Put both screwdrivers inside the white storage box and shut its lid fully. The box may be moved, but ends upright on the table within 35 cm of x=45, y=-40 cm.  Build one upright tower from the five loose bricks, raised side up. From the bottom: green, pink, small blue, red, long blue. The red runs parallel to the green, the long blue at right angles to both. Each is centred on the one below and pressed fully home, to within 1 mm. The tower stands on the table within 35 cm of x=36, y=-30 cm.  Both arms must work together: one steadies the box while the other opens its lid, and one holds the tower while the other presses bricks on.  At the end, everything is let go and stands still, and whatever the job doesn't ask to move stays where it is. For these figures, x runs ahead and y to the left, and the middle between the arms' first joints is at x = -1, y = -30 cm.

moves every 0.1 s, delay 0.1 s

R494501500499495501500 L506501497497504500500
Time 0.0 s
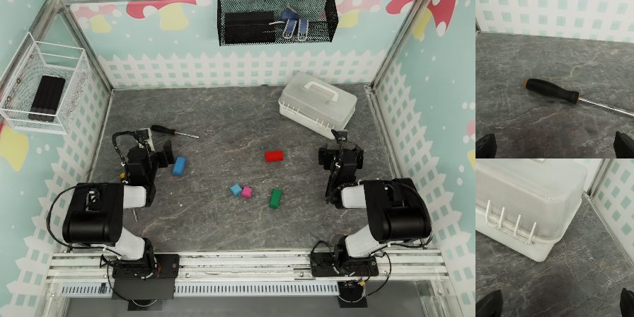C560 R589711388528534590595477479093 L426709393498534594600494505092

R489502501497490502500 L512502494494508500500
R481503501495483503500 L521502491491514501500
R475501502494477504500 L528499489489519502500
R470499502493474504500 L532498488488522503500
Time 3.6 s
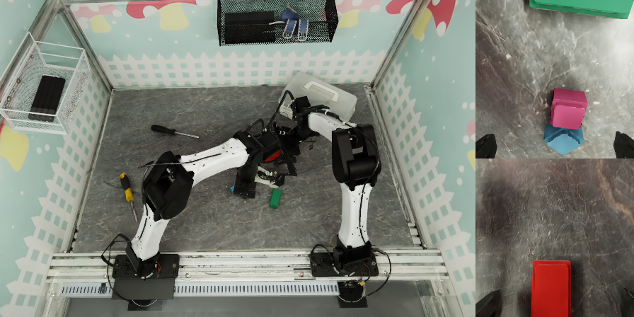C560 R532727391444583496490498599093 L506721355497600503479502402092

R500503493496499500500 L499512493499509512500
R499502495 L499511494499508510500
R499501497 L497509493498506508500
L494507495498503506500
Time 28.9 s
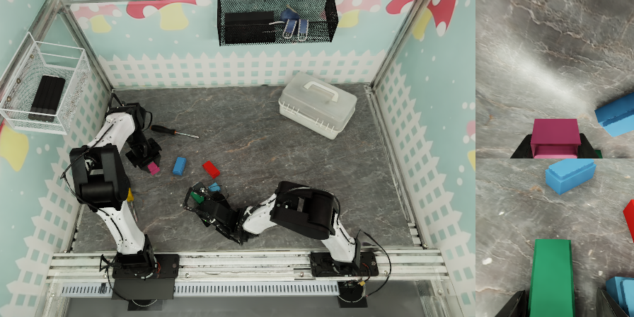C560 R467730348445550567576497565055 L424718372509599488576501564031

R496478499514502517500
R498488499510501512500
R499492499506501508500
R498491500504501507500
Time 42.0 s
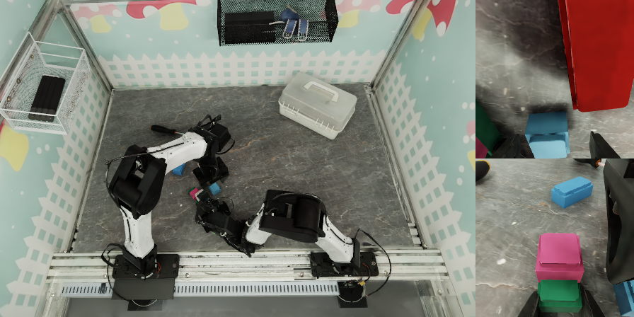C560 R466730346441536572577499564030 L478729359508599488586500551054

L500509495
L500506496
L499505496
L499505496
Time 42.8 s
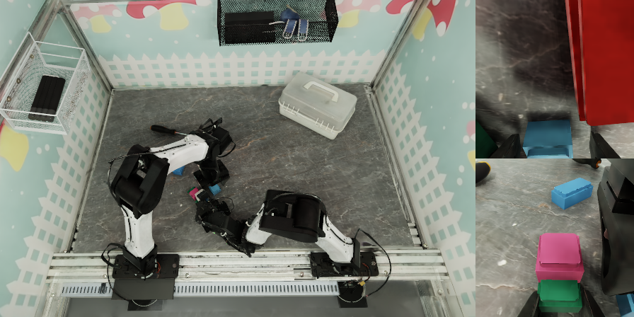C560 R466730346441536572577499564030 L478731358507599487585501552054

hold
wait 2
L499501500499499500500
L499502499499498500500
L499501499500498500460
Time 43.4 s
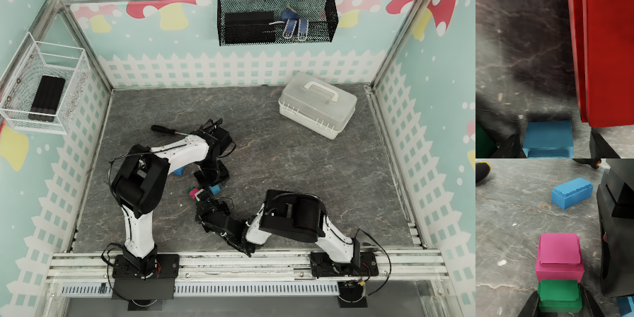C560 R466730346441536572577499564030 L478731358507599487585501552054

L499500499500499500460
L500499501500499499465
L500499501500499499470
L500499501500500499470
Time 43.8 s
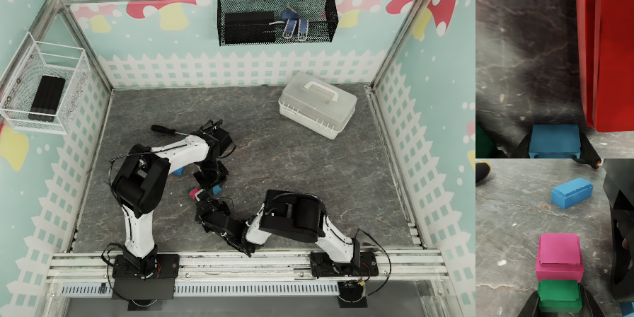C560 R466730346441536572577499564031 L478732358507599487585502553032

L501499500500500499470
L499488502
L496477505
L490463509500499499490
L484450515501498499490
L473453507502496498490
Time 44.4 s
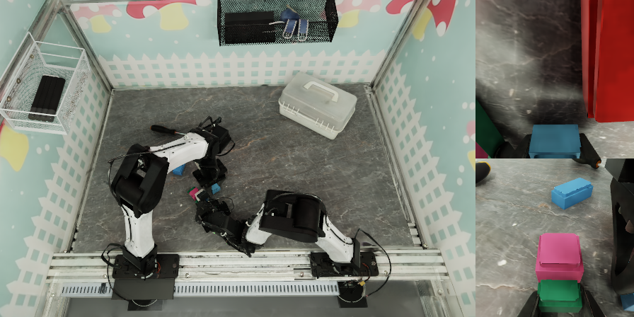C560 R466730346441536572577499564031 L476727360506599486583503555032

L467461496501495499490
L470473488500496500490
L475484483499497500490
L480492483499498500490
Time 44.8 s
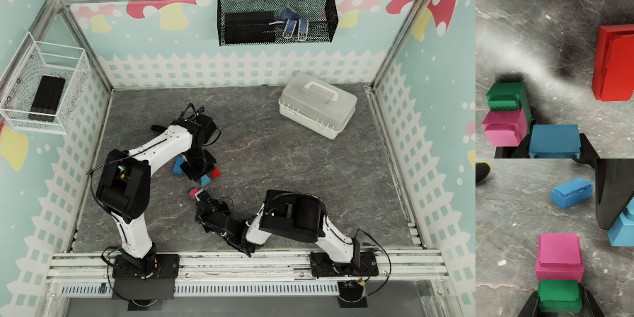C560 R466730346441536572577499564031 L468718360508599488579501561032

L481493484500498500490
L485492489
L490491494502499499490
L494493496
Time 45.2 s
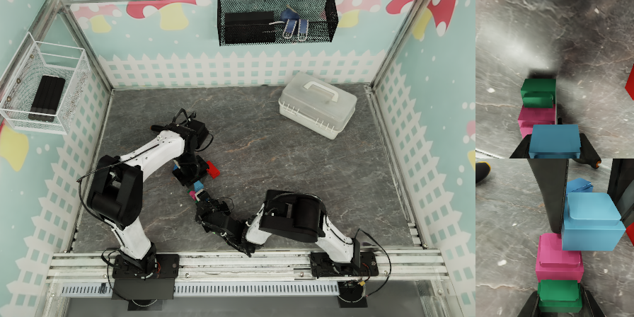C560 R466730346441536572577499564031 L463719355508599486577503563032

L497494496
L497495494503500499490
L499495494503500498490
L500495495504500498490
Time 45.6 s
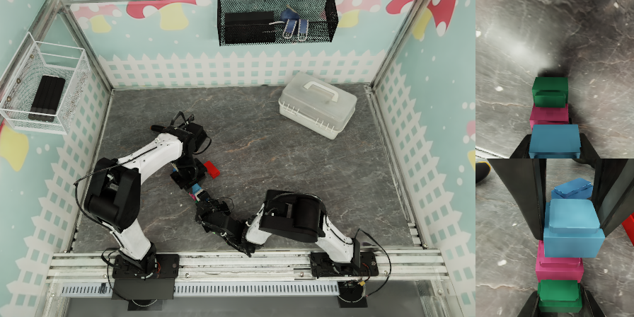C560 R466730346441536572577499564031 L462720352507599485577504563031

L501495498504500498490
L501494501503500498490
L502493502503500499490
L502493502
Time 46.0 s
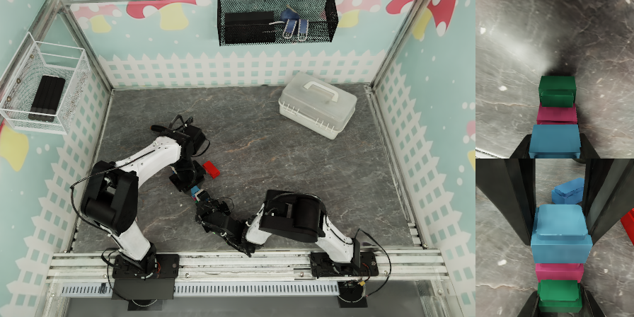C560 R466730346441536572577499564031 L461720351508599486577503564031

L502493502
L501493502
L501493502
L501494502
L501496501
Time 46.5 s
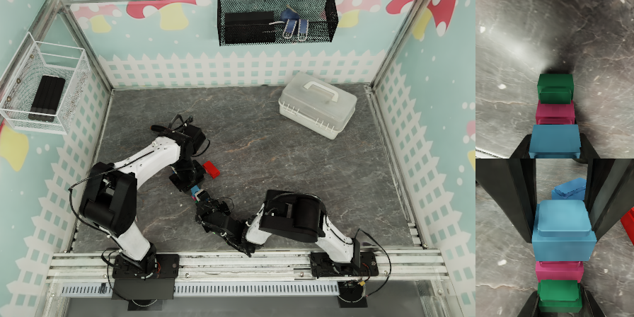C560 R466730346441536572577499564031 L462719351509599488577501564031

L500498501
hold
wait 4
L500501499500501500490
L500503497500502500490
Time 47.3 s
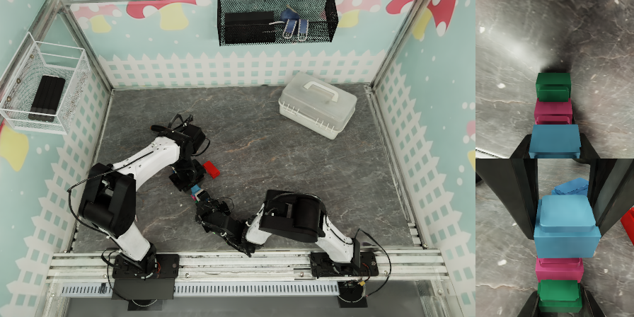C560 R466730346441536572577499564031 L462718352509599488577501564031

L499505496
L499506496
L499508496
L499510496
L499511496
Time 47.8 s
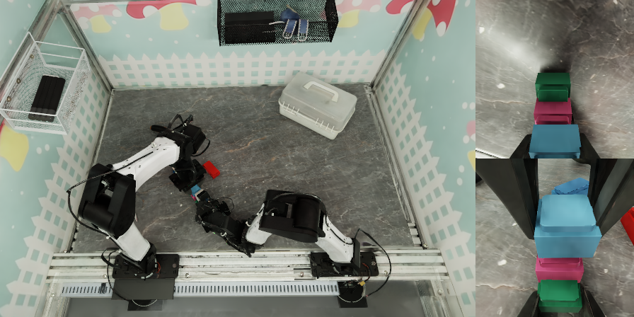C560 R466730346441536572577499564031 L462719352509599489577501564031

L499511497
L499511496
L498512495
L498511495
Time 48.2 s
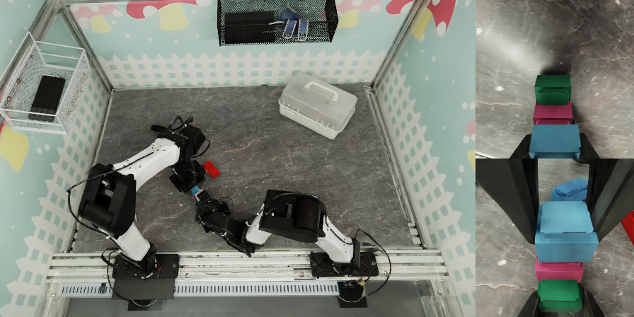C560 R466730346441536572577499564031 L462720351509599489577500564031

L498509495
L499507496
L499507496
L499508496
L499508496
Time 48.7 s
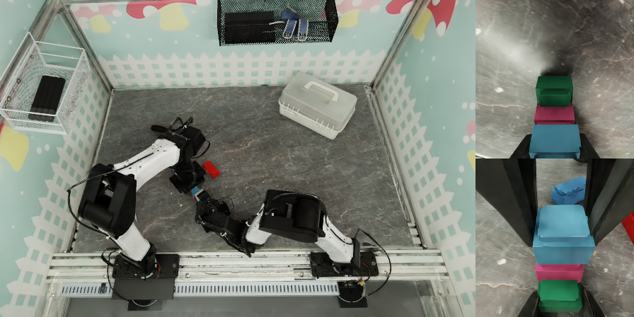C560 R466730346441536572577499564031 L462720351509599489577500564031

L498507496
L498506496
L498506496
L498506496
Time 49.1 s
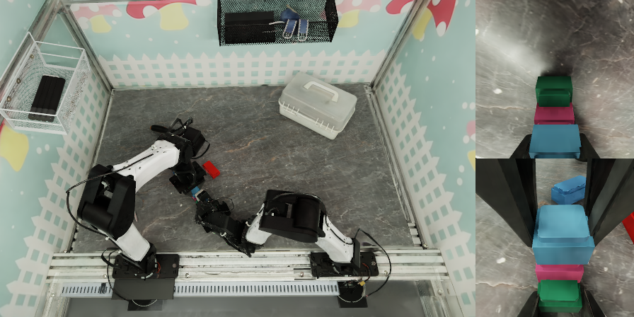C560 R466730346441536572577498564031 L462721351509599490577499563031

L498506496
L498506496
L498506496
L498506496
L498506496
L498506496
L498506496
L499504495497501501490
L500502495497501501490
L500502493497501501490
L500502492497501501490
L500502491497501501490
L500502491
L499502492
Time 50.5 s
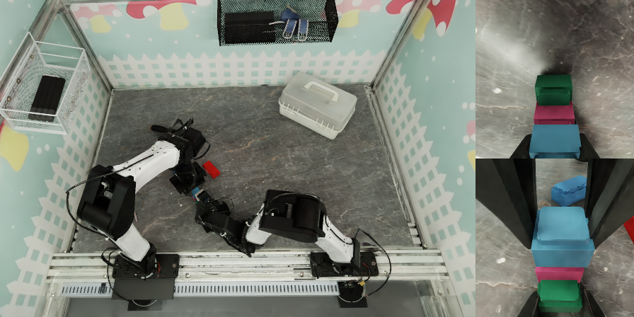C560 R466730346441536572577498564031 L462721350509599490578499562031

L499502493
L499503493
L499504492
L499506493
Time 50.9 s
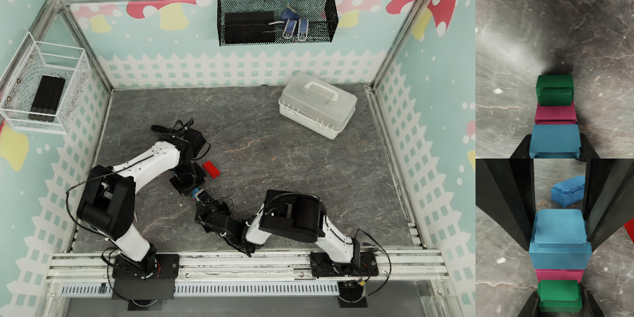C560 R466730346441536572577498564031 L462721350509599491578499562031

L498507494
L499507496
L498507497
L498507497
L499507497
L499507496
L499507496
L499507496
L499507496
L499507496
L499507497
L498507497
L498507497
L499507496
L499507496
L499507496
L499504498
L500501500
L500501500497500500524
L500501500497500500524
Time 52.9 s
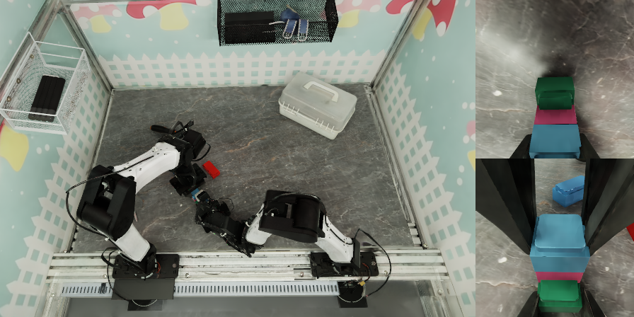C560 R466730346441536572577499564031 L462722350509599491578499562033

L500501499497501500521
R504508499499499495490
R505513498498499493490 L501498501
R505513498498499493490 L502498501
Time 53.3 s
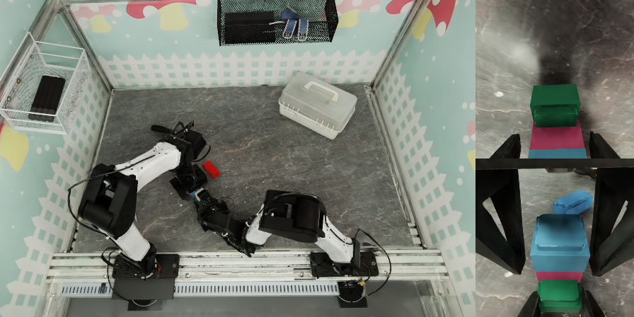C560 R465727346439531573577502563031 L461723349508599488579501561054

R504513497498499493490 L502484505
R504511497498499494490 L502470508
R502508498499499496490 L509461525502499499509
R501504498 L514461537501498500509
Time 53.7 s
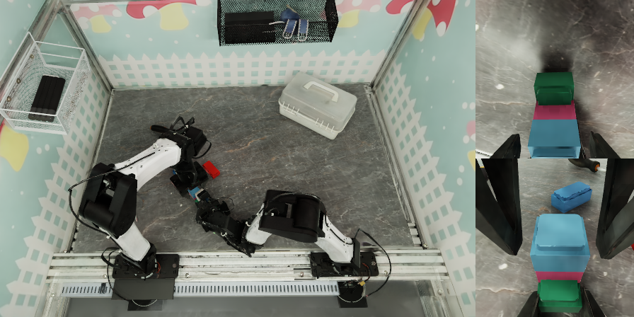C560 R466730346441535573577499563031 L463716352509599489579500561058

R500502498 L517474541499498501512
L516488538497498501508
L512497531496498502500
L509511525497498502500
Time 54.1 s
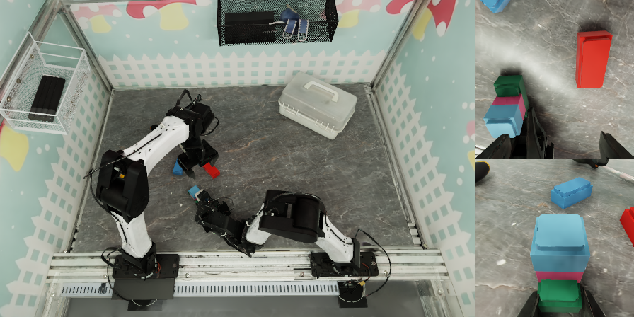C560 R466730346441536572577499564031 L470710367509599489579499561069

L508522523
L506530520
L506523518
L506520519503498499500
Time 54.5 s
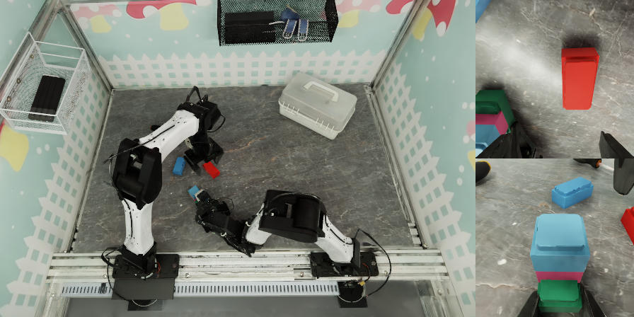C560 R466730346441536572577499564031 L472719371506598484579505561069

L505517517505498498500
L505518516504498498500
L504520514503498498500
L501518509
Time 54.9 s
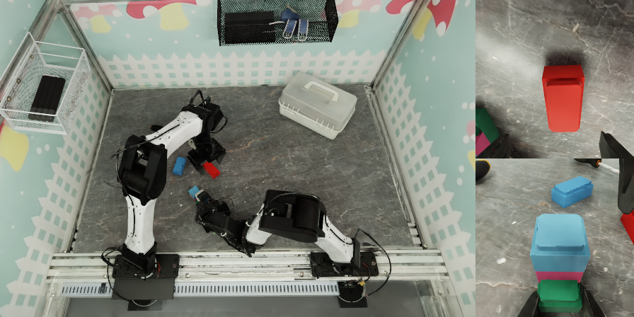C560 R466730346441536572577498564031 L474723375508599486579502561069

L500517507
L499515505
L499515504
L498515503
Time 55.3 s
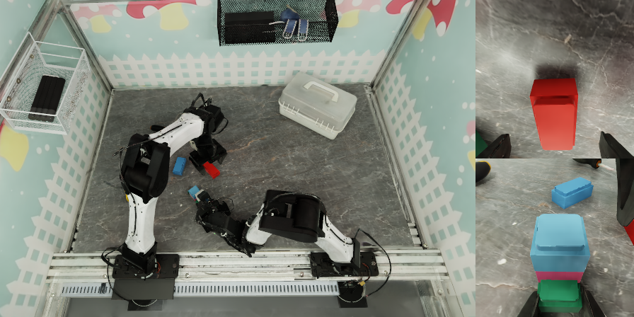C560 R466730346441535572577499564031 L475726376508599487579501561069

L498515503
L498514503
L498512503
L498509503
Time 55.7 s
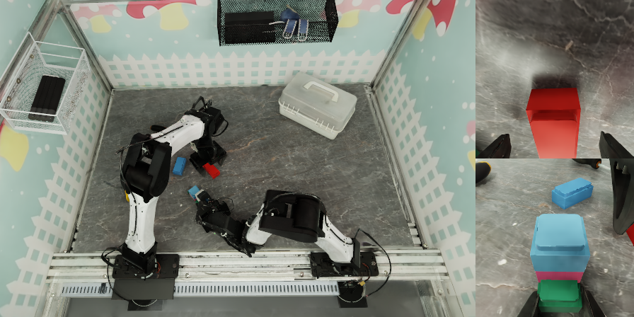C560 R466730346441535572577499564031 L475729376508599487579501561069

L498507503
L498506502
L498506502
L498506501
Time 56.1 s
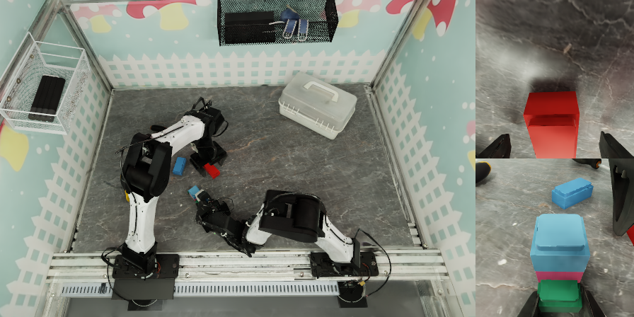C560 R466730346441535572577499564031 L475729376509599487579501561069

L498505501
L499504501
hold
hold
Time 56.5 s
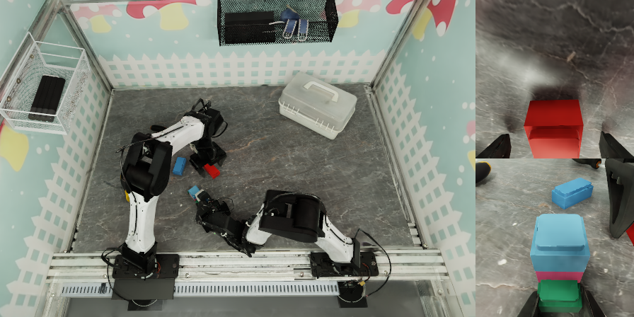C560 R466730346441535572577499564031 L474731376509599488579501562069

hold
hold
hold
L499501500500498501500
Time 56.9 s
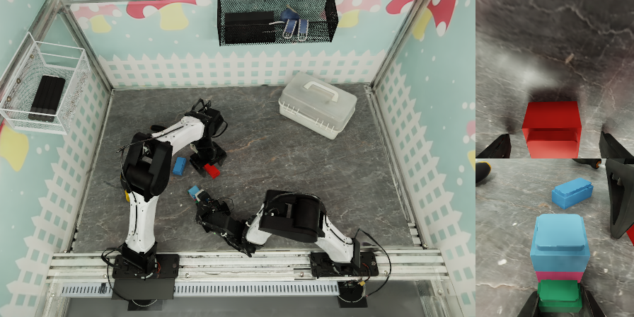C560 R466730346441535572577499564031 L474731377509599488578501562069

L499502501500497501500
L499502501500497500460
L499502502500498500460
L499501501500499500460
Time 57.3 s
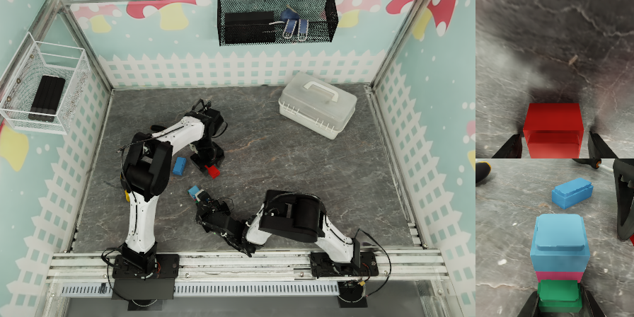C560 R466730346441535572577499564031 L474731376509599488577501564032

L500500501501499500469
L500500501501500500470
L500500501501500500471
L500500501501500500471
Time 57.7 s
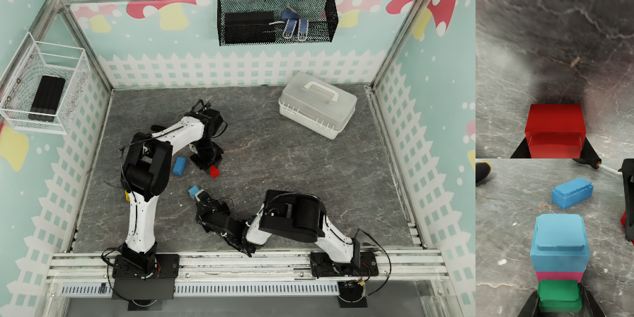C560 R466730346441535572577499564031 L474731377509599488576501565031

L499485500
L498470499
L489452488
L481434478
L475434471
L471445464502502500490
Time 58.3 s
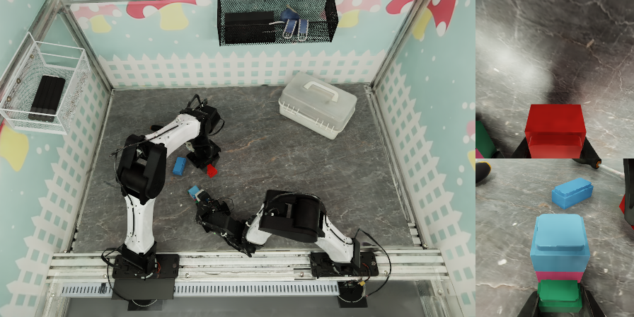C560 R466730346441535572577499564031 L470719373510599489575499566031

L470464460499503501490
L478479469497504502490
L483488472499504502490
L487492475501504501490
